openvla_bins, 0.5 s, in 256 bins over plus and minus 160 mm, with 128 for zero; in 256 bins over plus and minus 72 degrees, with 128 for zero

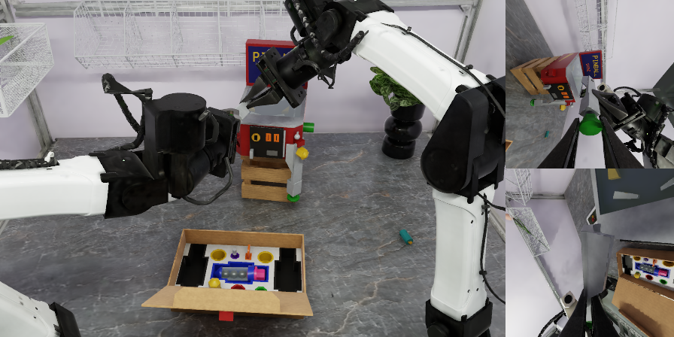R -9 -119 773, -75 44 49, 59 78 21, 8. L -36 -76 718, 34 -46 82, 15 -83 -53, 27. Camera 678, 0 -81 -58

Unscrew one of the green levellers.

128 128 127 128 127 127 0 128 128 128 115 143 98 135
